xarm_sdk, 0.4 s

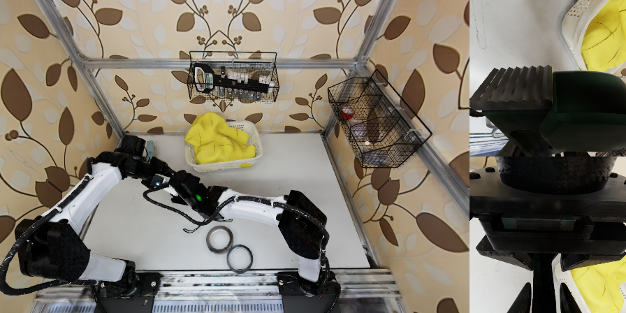R 294 150 208, 68 56 -47, 72 -40 57, 27. L 321 179 196, 31 -52 -80, 74 -40 55, 33. Camera -125 -55 859, 63 0 -77, -1 -100 0
right.set_servo_cartesian([293.6, 150.0, 208.4, 129.6, -42.5, 100.5])
right.set_gripper_position(252)
left.set_servo_cartesian([320.9, 179.1, 196.0, 145.5, 15.0, 51.7])
left.set_gripper_position(307)

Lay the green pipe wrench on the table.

right.set_servo_cartesian([287.8, 146.1, 215.5, 129.2, -42.6, 101.0])
right.set_gripper_position(501)
left.set_servo_cartesian([321.1, 179.2, 196.9, 145.1, 15.3, 51.7])
left.set_gripper_position(0)
